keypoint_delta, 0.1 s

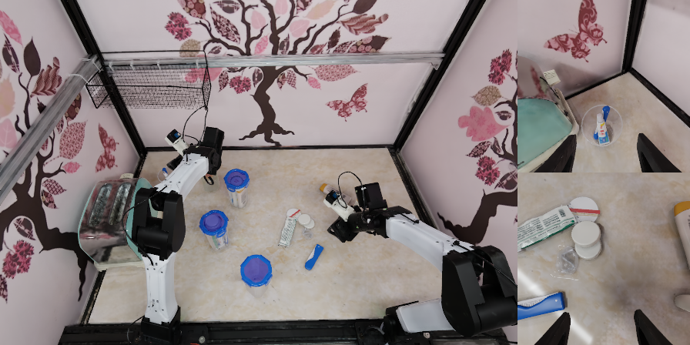R 248 794 439, -36 85 39, 73 0 68, 60. L -292 675 627, -80 41 43, 49 2 87, 59. Camera 875, -1 77 64, 100 1 0

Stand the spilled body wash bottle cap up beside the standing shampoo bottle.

R450497534554531443542531443 L500500500502500504497499496
